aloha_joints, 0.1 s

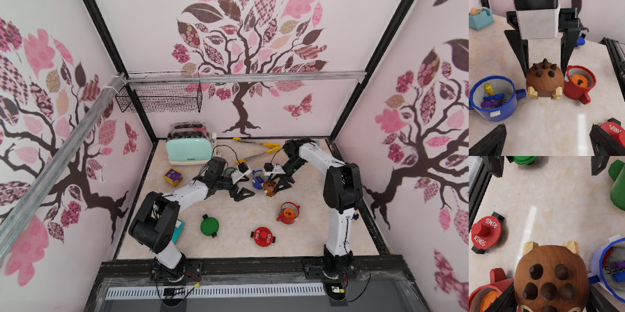R joints 14 119 98 -81 -40 -88, 321 -113 120, -30 59 -75, 95 21 -22, 64. L joints -28 94 54 -1 49 21, 297 4 153, 10 -90 -43, -97 -19 17, 82. Camera -139 68 879, 65 0 -76, -2 -100 -1
[-0.496, 1.643, 0.946, -0.010, 0.855, 0.361, 0.87, 0.252, 2.080, 1.718, -1.413, -0.694, -1.542, 0.68]

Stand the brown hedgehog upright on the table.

[-0.492, 1.633, 0.922, -0.031, 0.853, 0.374, 0.88, 0.221, 2.027, 1.793, -1.476, -0.383, -1.584, 0.25]
